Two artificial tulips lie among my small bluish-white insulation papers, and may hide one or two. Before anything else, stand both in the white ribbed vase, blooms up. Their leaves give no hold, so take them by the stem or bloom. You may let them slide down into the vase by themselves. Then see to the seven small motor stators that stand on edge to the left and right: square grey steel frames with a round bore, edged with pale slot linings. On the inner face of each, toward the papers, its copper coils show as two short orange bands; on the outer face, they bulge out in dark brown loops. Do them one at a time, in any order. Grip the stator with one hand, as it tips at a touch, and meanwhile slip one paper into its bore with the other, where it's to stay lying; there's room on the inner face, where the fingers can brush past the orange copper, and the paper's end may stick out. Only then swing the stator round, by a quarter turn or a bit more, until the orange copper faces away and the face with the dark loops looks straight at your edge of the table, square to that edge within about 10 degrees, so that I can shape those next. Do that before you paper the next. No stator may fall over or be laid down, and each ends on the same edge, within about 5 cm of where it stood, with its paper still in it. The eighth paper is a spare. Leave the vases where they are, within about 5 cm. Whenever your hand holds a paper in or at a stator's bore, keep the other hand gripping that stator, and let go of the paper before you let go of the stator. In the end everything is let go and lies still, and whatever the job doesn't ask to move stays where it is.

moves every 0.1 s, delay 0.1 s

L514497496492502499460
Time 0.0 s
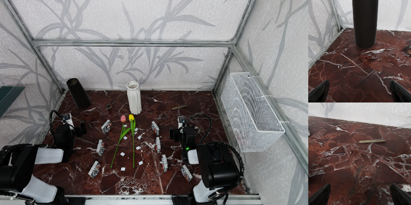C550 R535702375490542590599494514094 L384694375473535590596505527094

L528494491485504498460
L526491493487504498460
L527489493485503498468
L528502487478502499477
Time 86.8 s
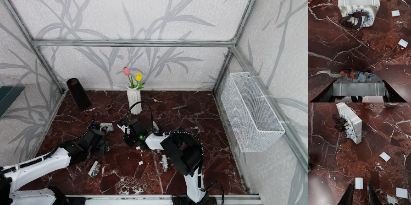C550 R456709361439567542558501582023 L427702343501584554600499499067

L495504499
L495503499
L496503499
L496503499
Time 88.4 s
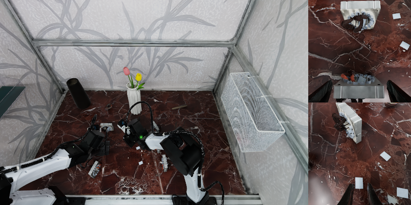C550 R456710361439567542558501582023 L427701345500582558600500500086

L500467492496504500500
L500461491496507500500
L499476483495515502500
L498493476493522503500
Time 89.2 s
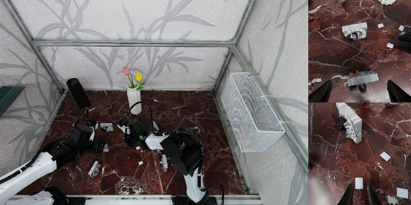C550 R456709361439567542558501582023 L425688343511579560598502479086

L509509469492536502500
L509509469492536501500
L510510467492537501500
L509510467492536500500
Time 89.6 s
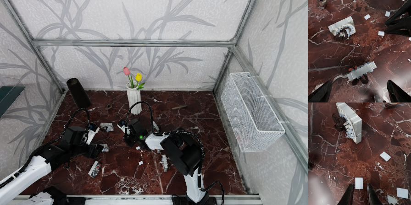C550 R456709361439567542558501582023 L424689339525580554587506451086

L511509466493537499500
L511508465493537499500
L512507464493537498500
L512505464493537498500
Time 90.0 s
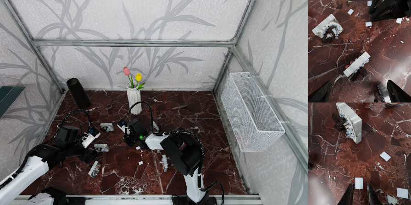C550 R456709361439567542558501582023 L424690335536582544569508428086

L512503465493536497500
L512501465493536496500
L512497467493536495500
L513494469494536494500
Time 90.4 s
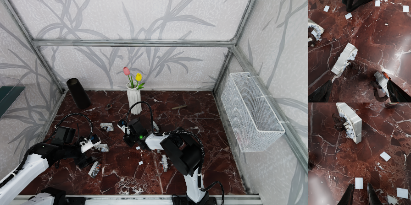C550 R456709361439567542558501582023 L423693329543585530545508411086

L513493468494536494500
L513493467494535493500
L512492466494534493500
L512491466493534493500
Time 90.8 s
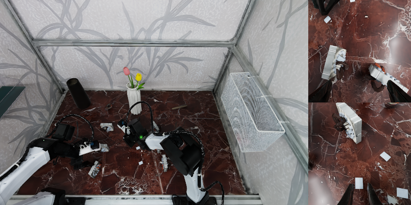C550 R456709361439567542558501582023 L423694325548587515516508402086

R500506499500499499500 L512490467493531492500
R500511499 L512490468492528492500
R500514499499498499500 L511490469492523492500
R501511499 L511489473491517491500
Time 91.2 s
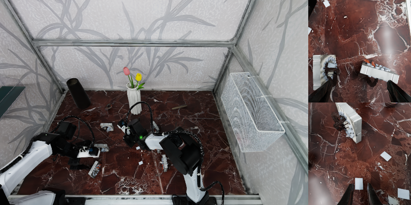C550 R456712362439567542558501582023 L423694322548588502489508401086

R501509499 L511488475491514491500
R500507498 L511488476491513491500
R500509498 L511488475490512492500
R501512497 L511488475490512492500
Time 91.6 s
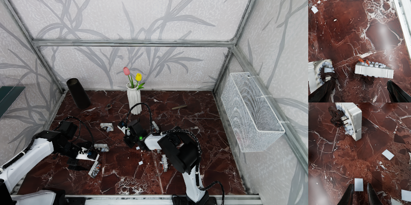C550 R456714362439567542558501582023 L422695320548588496477509403086

R501513497 L511488475489512492500
R502511496 L511488477490509492500
R503508495 L511488478490506492500
R503506495 L511488478490503492500
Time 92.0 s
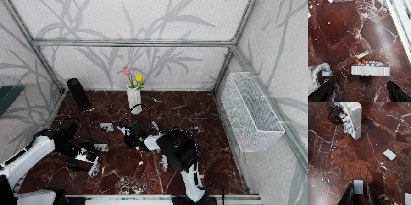C550 R455715362439567542558501582023 L422695319547588492469509405086

R503506495 L511488479489502492500
R504506495 L511488479489501492500
R504506494 L511488479489501492500
R504507494 L510488481489501493500
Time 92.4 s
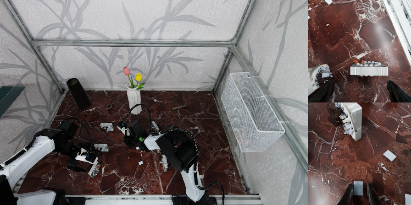C550 R455715362438567542557501582023 L423694318548587491468508406086

R503506495 L509490483491501494500
R502503498 L506493486492500495500
R501502498 L504497488493500497500
R501502498 L501499492495500499500
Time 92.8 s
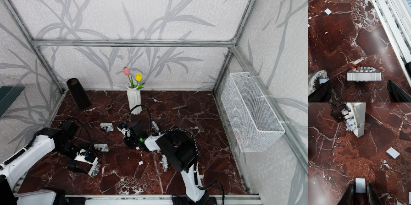C550 R455716361438567541556502583023 L425692316552584486467504406086

R501502499 L500500496
R501502499
R501501499
R501502499
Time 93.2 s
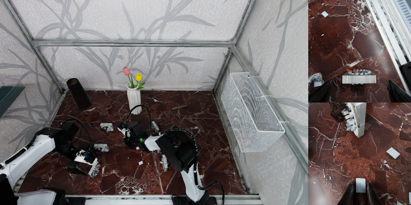C550 R455716361438567541556502583023 L425691314553583482467501406086

R501502499
R501502499
R501501499
R502502500
R502502500
R501501500
R501502499
R500501499500500500495 L499509501
R500501500500500500495 L500516501
R500501500500500500495 L500521500
R500501501500500500495 L499520497
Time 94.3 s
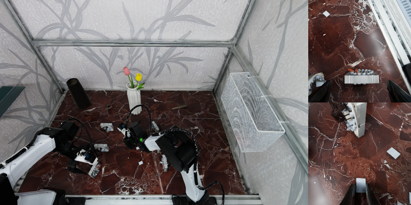C550 R455716361438567541556502583018 L425693315553583483467502406086

R500501500500500500495 L499518497
R500501500500500500495 L499516498
R500501500500500500495 L498517497
R500501501500500500495 L498517496
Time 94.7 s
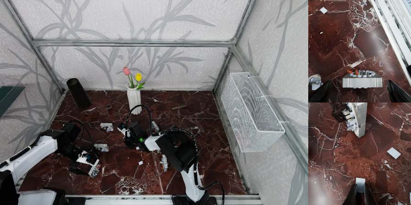C550 R455716361438567540556502583014 L425697315553583484467503406086

R500501501500500500495 L498516496
R500501500500500500509 L498516496
L498515496
L498512495
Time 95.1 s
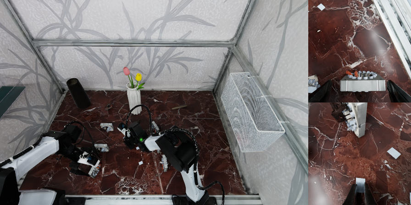C550 R455716361438567540556502583014 L425700315553583484467503406086

L498509495
L498507495
L498507494
L498507494
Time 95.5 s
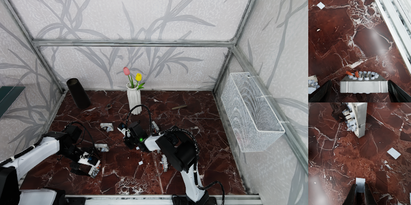C550 R455716361437567540556502583014 L425701315553583484467503406086

L498506495
L498503498
L499502499
hold
